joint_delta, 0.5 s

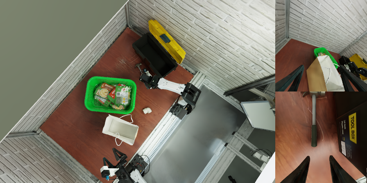R joints 12 87 55 -47 13 32, 294 -286 68, 22 -19 -96, -40 -91 9, 47. L joints -5 29 66 -48 9 -27, 185 258 393, 95 -23 -21, -11 -87 47, 88. Camera 171 26 1443, 11 -14 -98, -78 -62 0

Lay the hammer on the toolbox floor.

R503502482603516508499
